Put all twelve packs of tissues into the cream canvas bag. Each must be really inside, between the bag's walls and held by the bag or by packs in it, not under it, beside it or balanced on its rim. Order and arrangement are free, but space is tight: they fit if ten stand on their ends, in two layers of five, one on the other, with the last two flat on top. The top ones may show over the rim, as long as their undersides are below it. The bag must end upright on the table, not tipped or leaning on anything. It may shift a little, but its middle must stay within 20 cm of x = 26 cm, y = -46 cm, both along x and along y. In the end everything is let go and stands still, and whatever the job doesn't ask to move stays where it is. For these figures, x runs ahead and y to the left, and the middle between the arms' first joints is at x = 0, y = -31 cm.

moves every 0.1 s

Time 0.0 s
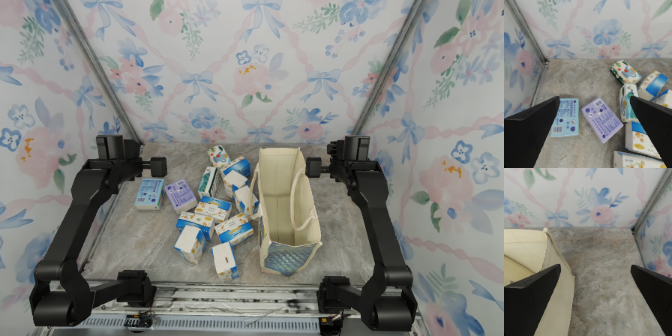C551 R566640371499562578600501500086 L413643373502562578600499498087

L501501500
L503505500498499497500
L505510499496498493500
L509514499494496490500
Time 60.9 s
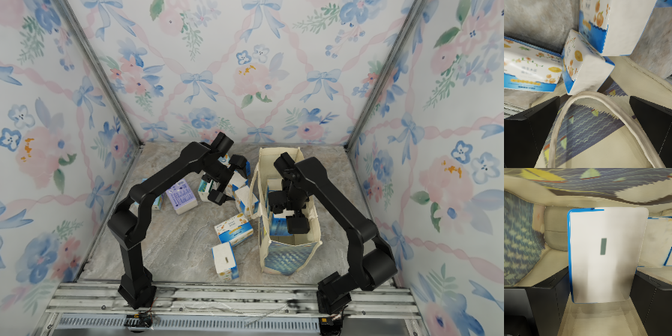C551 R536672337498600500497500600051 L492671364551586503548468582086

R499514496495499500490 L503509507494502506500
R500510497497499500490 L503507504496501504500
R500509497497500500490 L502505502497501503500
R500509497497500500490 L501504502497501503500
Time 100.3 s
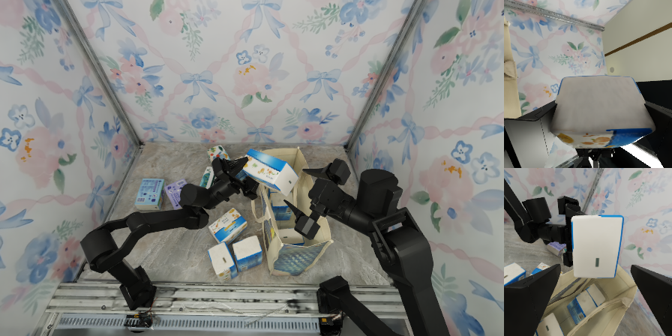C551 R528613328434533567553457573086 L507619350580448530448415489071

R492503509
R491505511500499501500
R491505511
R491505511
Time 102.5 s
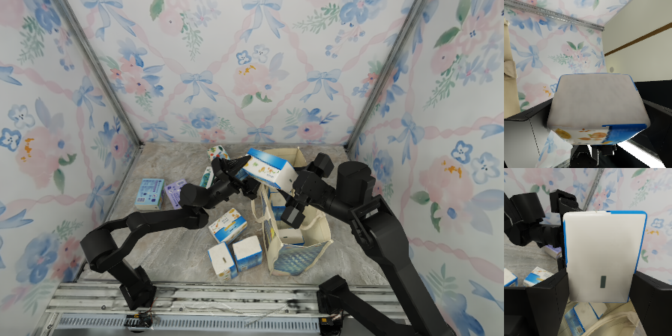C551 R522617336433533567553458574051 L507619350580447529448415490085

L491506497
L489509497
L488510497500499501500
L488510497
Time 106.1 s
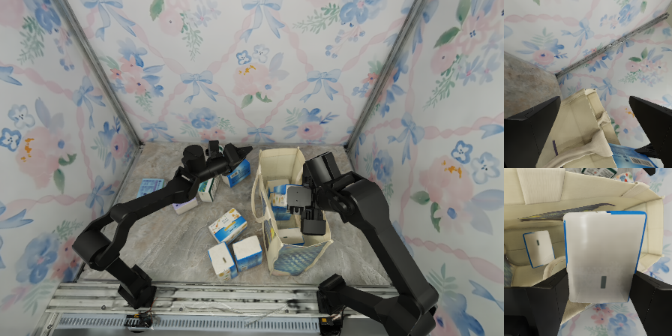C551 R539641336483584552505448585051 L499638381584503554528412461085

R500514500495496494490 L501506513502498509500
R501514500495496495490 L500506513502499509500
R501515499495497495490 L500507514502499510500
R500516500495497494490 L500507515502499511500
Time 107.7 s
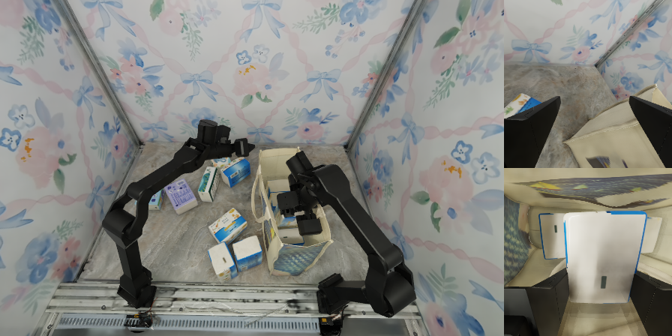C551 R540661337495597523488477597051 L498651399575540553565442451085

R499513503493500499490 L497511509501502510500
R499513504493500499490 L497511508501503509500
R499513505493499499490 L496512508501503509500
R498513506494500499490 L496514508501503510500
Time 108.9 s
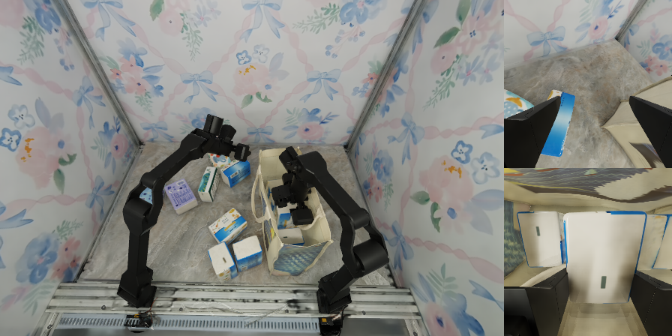C551 R539675346499600499488501599051 L493665407562564545574470440085

R498512508494499499490 L495514504500503508500
R498511509494500499490 L494515504500503509500
R498508506495500499490 L496510503500502506500
R499505497496500500490 L495510503500502505500
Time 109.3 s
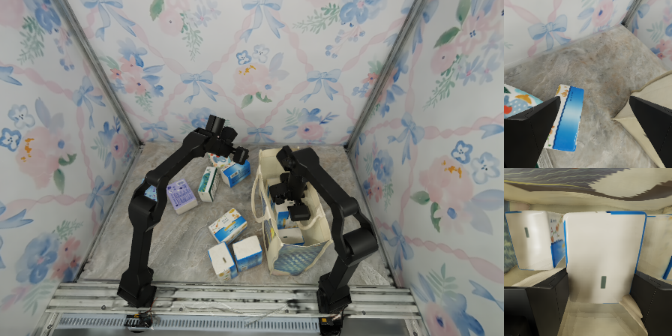C551 R538679348501600493488508599051 L490669408558570543574477437085

R501504489496499501490 L496512503500503506500
R501505486495499501490 L494515503500503508500
R500504486496500501490 L494515503500503508500
R500503489497500501490 L495511503500502506500
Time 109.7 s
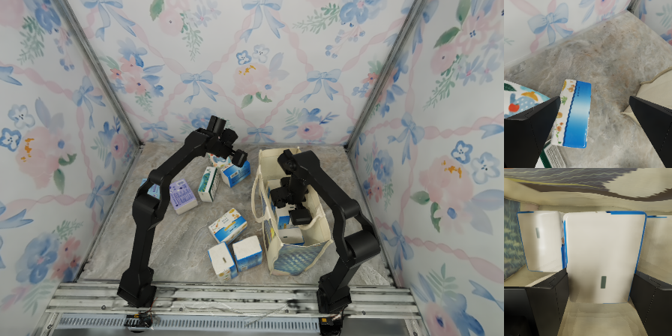C551 R539680344499599488487512598051 L488675409552575540573484434085

R501504490 L496511502500503505500
R501504489498500500490 L495512502500503506500
R501505488 L494512502500503506500
R501505490 L495512502499502506500
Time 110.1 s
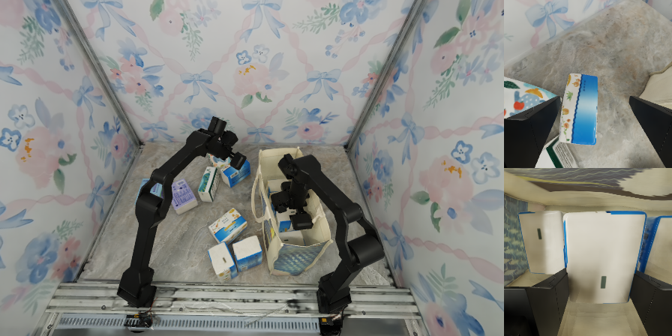C551 R539682340499599486487514598051 L486679410548579538572490431085

R501505491 L495510502499502505500
R500504492499499501490 L496509502500502504500
R501504493 L497509502500502504500
R500504493 L497508501500501504500
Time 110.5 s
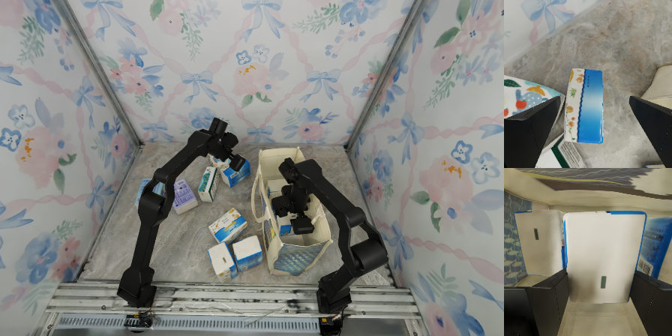C551 R540683337499599485487515598051 L485682410545581537570493429085

R501504494 L497506501500501503500
R501503494 L497507500499501503500
R500503495 L498506501499501503500
R500503495 L497506501500501503500
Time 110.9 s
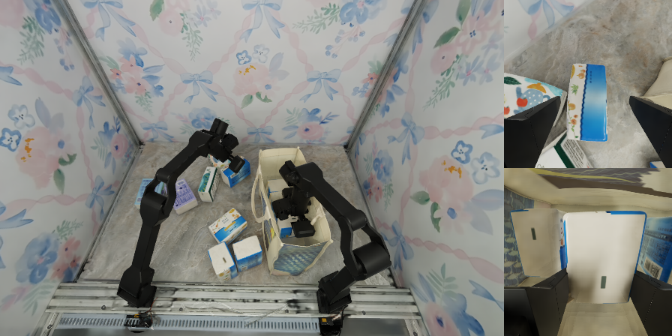C551 R540684335499599485486514598051 L483684410542584535569496428085

R500502495 L497506501
R500503495 L498505501500501502500
R500503495498500500490 L498504501500501502500
R501502495 L498505501500501502500
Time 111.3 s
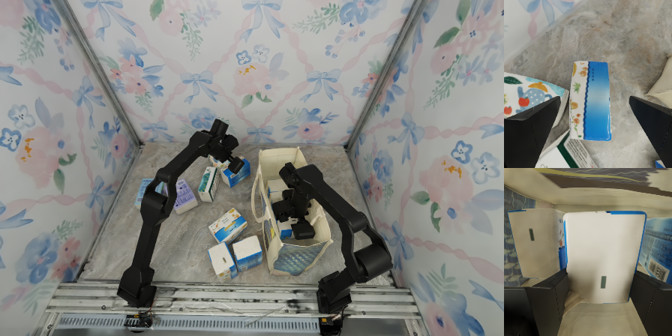C551 R540685334498599485486515598051 L483686410540585535568498427085

R500502496 L499506500499502502500
R500503496 L498506500499501503500
R500503495 L497505501
R501503495 L498505501500501502500
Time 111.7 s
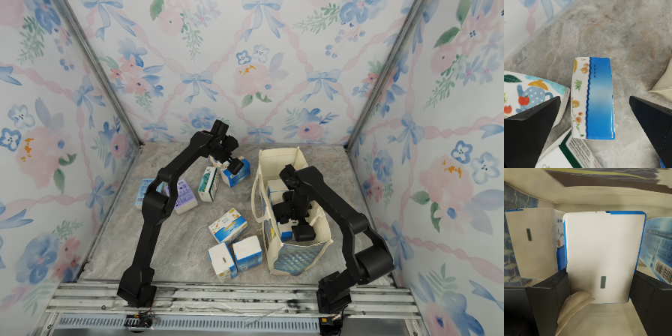C551 R540686332499599484486516598051 L482688411538586534567499426085

R500503496 L498506501500501502500
R500502497 L499503500
R500501498 L500502500
hold
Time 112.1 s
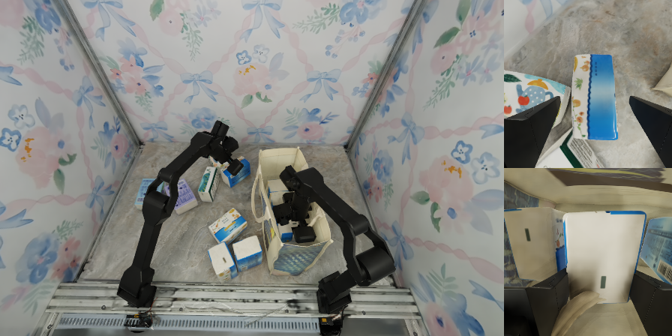C551 R540686331499599484486515598051 L481689411537587533566501425085

hold
hold
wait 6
L500505500
L500512500
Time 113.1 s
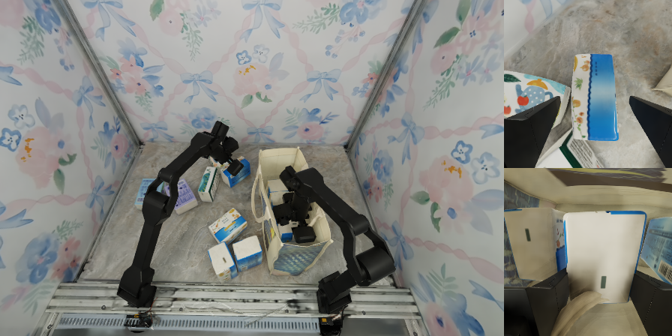C551 R540686331499599484486516598051 L481690411537587533566501425085

L499517500
L500515500
L500514500
L501514500
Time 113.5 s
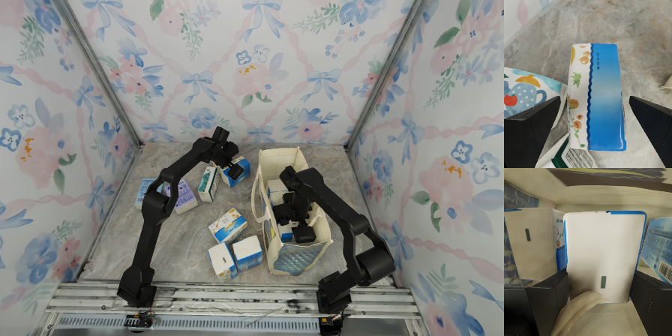C551 R540686331499599484486516598051 L481697411537587533566501425085

L500515500
L500513500500499500500
L500512500
L500512500
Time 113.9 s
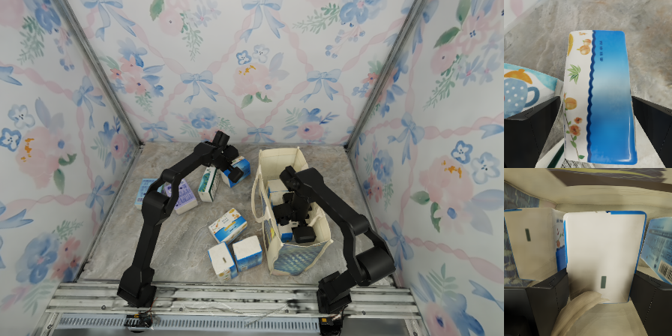C551 R540686331499599484486516598051 L481702411537587534567501426085

R500499500500500500520 L501507500500500500460
R500499500500500500520 L500503500500500500460
R500500500500500500518 L500500500500500500460
L500499500500500500460
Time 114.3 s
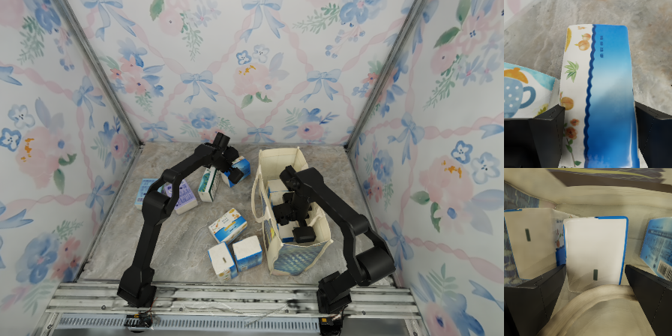C551 R540686331498599484486516598071 L481703410537587534567501426051

L501499500500500500460
L501500500500500500460
L500500500500500500460
hold
R499494503502500501500 L499493500
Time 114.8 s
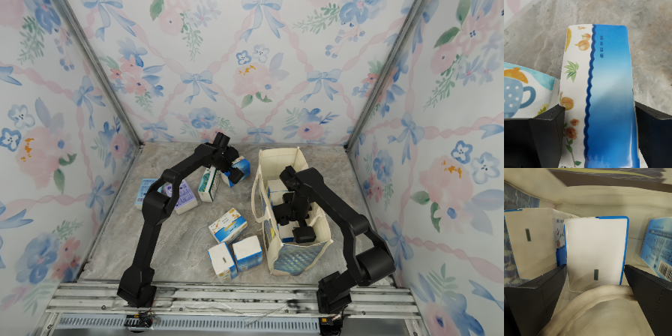C551 R540686331498599484486516598070 L481703410537587533567501426051

R497487506503500501500 L500484499
R497483508504500501500 L500475497
R498483508504501501500 L499470497500498499490
R498478510506501502515 L500462486498492497490
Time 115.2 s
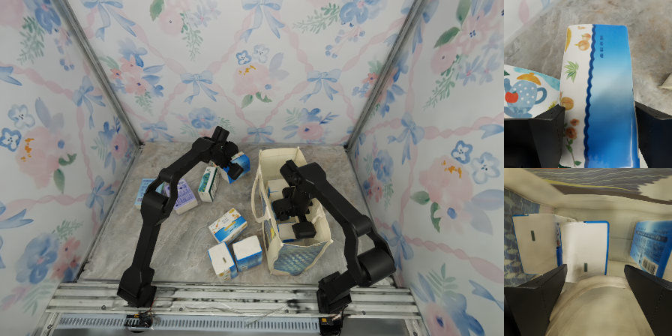C551 R539681334497599488486511598070 L481695410536587533567500426051

R497473512507501503515 L500456476497487495490
R497470512508500503507 L500459468497484494490
R498471511509500502500 L501461466497483493490
R498471512510500502500 L501465464497483492490
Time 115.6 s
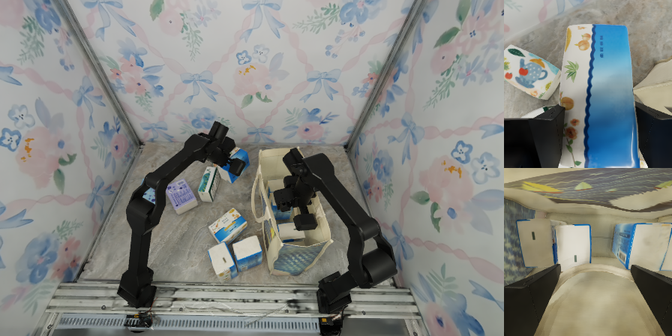C551 R538668339493600500487499599086 L481676397535585539583491444051

R498472512511500503500 L501465464498482492490
R499472510511500503500 L502466463497482491490
R498472509511500503500 L503466463497482490490
R498473508511501503500 L503468465498483490490
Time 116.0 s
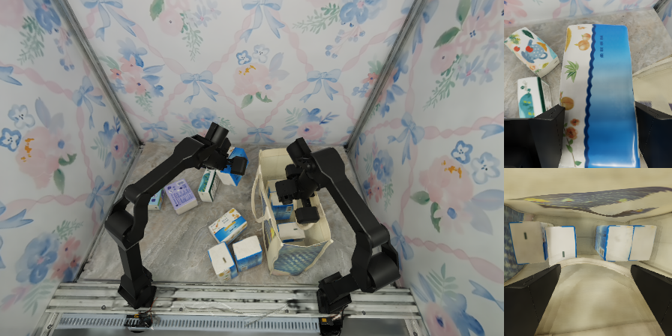C551 R537658343489598515487484598086 L482662383535582545592479467051

R499474507511501503500 L504470466498484490490
R499475505511501503500 L505470468498485490490
R499475504511501502500 L506469468498485489490
R499475502511501502500 L508469470498485488490
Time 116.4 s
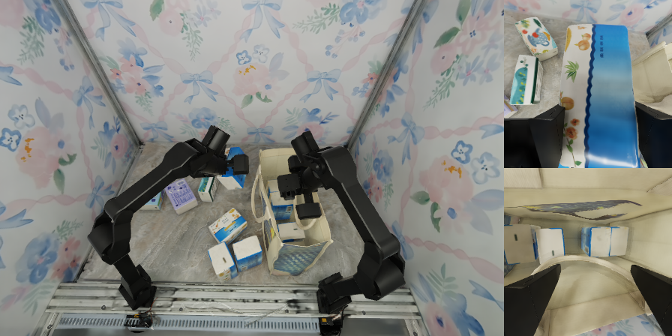C551 R537648345486594530489469594086 L485650370535579551593466488051

R499475501511501503500 L509468470499486488490
R499475499511501503500 L512468472499487487490
R499475498511502502500 L515467474498487486490
R499475496510502502500 L519469477498488485490
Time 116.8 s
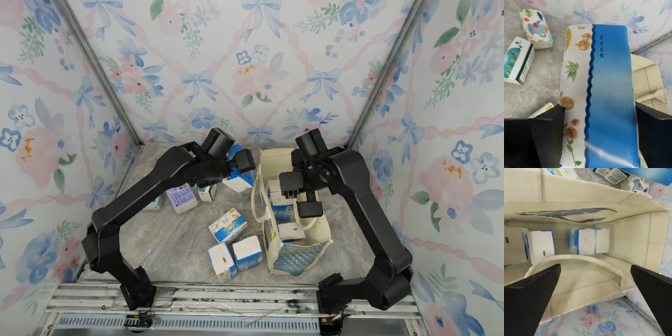C551 R536639345484589542491456590086 L489638360538574556588452503051

R499476495510502503500 L523469478498489484490
R500476494510502503500 L528473482497491483490
R499476493510502503500 L531476484496491482490
R500482494508501502500 L524484490497493486490
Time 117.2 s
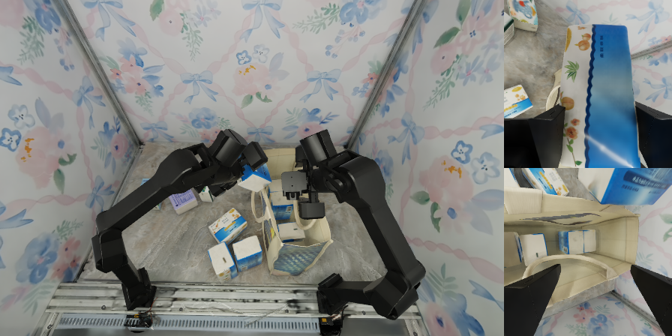C551 R535629342482581555496443582086 L501627352546566560572433519051

R500488496505500501500 L518491494498495490490
R501493498503501501500 L514495496498497492490
R501492497503501501500 L514494496498497492490
R500491496504501501500 L513494496497497492490
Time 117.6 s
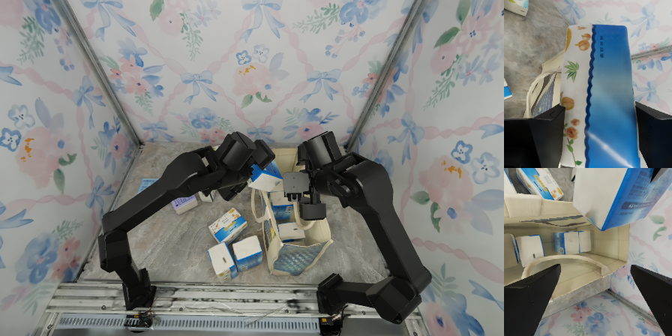C551 R535626341481578559497439579086 L507624350550562560563426524051

R500488496505500501500 L514495496496496491490
R501488495505501502500 L515497497496496491490
R501492497503501501500 L509499499497498494490
R500492497503500501500 L509497499497498493490
